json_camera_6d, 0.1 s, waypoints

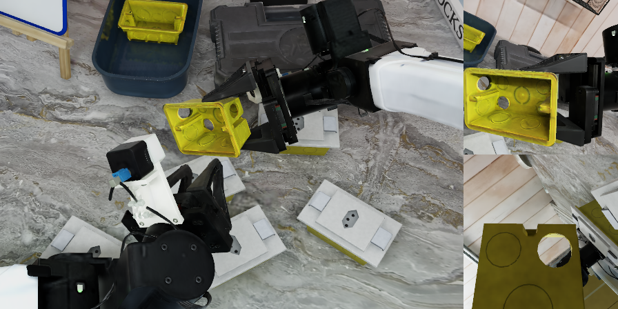R -14 -44 718, -94 31 12, 34 87 36, 62. L -37 21 620, 24 -71 66, 88 -13 -46, 35. Camera 746, 1 -54 -84
{"right": {"position": [-0.014, -0.044, 0.718], "rotation": [-0.006, -0.384, 0.923, 0.335, 0.869, 0.363], "gripper": 0.062}, "left": {"position": [-0.037, 0.021, 0.620], "rotation": [-0.410, -0.690, -0.596, 0.880, -0.125, -0.459], "gripper": 0.035}}

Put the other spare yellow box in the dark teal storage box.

{"right": {"position": [-0.004, -0.050, 0.698], "rotation": [0.009, -0.335, 0.942, 0.293, 0.902, 0.318], "gripper": 0.022}, "left": {"position": [-0.038, 0.019, 0.613], "rotation": [-0.460, -0.651, -0.603, 0.846, -0.116, -0.520], "gripper": 0.036}}
